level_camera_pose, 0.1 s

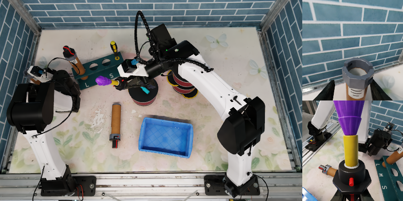R -94 609 303, -86 42 -29, -37 -13 92, 20. L -493 760 409, -94 3 33, 33 -4 94, 58. Camera 845, -1 93 37, 100 1 0
R476652326414542471463487592020 L377690352406503533533496594058

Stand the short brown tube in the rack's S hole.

R476652326414542471463487592008 L376692354406504535535500594059
